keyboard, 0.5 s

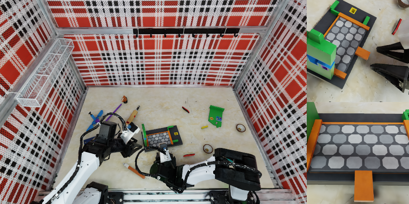R 46 842 332, -20 50 84, 97 0 23, 38. L -80 731 337, 71 62 34, 57 -23 -79, 39. Camera 886, 0 77 64, 100 0 0

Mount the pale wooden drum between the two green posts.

R> r1
